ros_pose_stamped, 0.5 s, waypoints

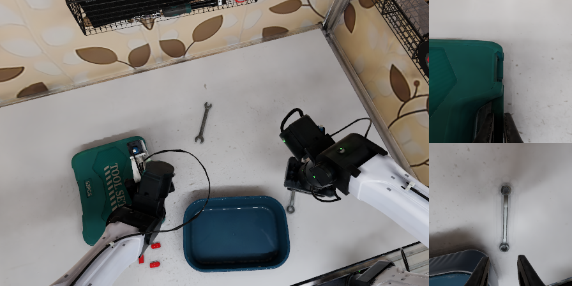R 260 -244 98, 10 -6 -99, -51 -86 0, 32. L 412 96 48, 72 1 -69, 3 -100 1, 14. Camera 159 -4 768, 35 -10 -93, -29 -96 0
right_pose: {position: {x: 0.2597, y: -0.2440, z: 0.0978}, orientation: {x: 0.963, y: -0.262, z: 0.057, w: 0.015}}
right_gripper: {position: 0.0319}
left_pose: {position: {x: 0.4125, y: 0.0964, z: 0.0479}, orientation: {x: 0.920, y: 0.015, z: 0.391, w: 0.001}}
left_gripper: {position: 0.0141}

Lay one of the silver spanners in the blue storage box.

right_pose: {position: {x: 0.2667, y: -0.2518, z: 0.0177}, orientation: {x: 0.962, y: -0.266, z: 0.067, w: 0.012}}
right_gripper: {position: 0.0326}
left_pose: {position: {x: 0.4125, y: 0.0972, z: 0.0459}, orientation: {x: 0.920, y: 0.013, z: 0.392, w: -0.005}}
left_gripper: {position: 0.0000}
